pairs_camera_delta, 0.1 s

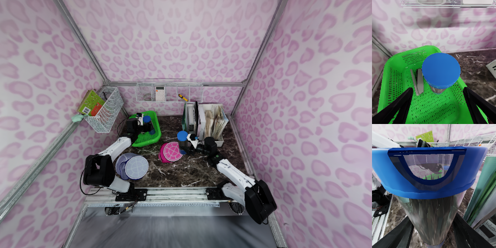R -13 129 735, -90 -21 39, 42 -67 61, 62. L -337 -1 907, 6 -37 93, 100 5 -5, 91. Camera 885, -1 -64 -77

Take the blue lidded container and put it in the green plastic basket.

R: position x=-45 y=-2 z=-11 rotation rx=+2.0 ry=-7.2 rz=-6.5 grip=-41 | L: position x=+4 y=+17 z=-48 rotation rx=-0.9 ry=+3.8 rz=+4.0 grip=+1
